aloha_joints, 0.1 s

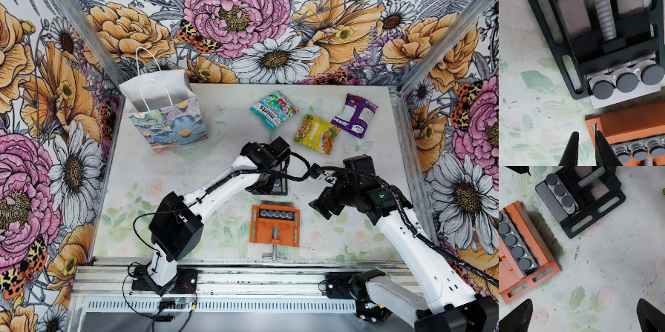R joints 18 76 58 -48 -16 -34, 269 -167 142, 27 38 -88, 82 -57 1, 92. L joints -43 119 101 -70 0 -25, 297 24 91, 2 -2 -100, -32 -95 1, 15. Camera 58 51 912, 35 0 -94, 4 -100 1
[-0.743, 2.078, 1.760, -1.225, 0.004, -0.433, 0.16, 0.321, 1.326, 1.008, -0.845, -0.285, -0.588, 0.99]

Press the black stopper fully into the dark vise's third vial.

[-0.699, 1.804, 1.461, -1.036, -0.025, -0.280, 0.62, 0.277, 1.298, 0.989, -0.886, -0.307, -0.628, 1.00]
